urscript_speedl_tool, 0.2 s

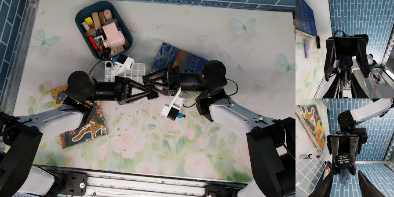R 0 571 186, -100 0 2, 0 -100 0, 49. L -4 574 155, 100 0 -1, 0 -100 0, 20. Camera 750, 0 97 23, 100 0 0

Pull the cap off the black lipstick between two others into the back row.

speedl(in_tool([0.002, -0.003, -0.001, 0.00, 0.00, 0.00]), a=5) # right
rq_move(112) # right
speedl(in_tool([0.000, 0.000, 0.000, 0.00, 0.00, 0.00]), a=5) # left
rq_move(217) # left
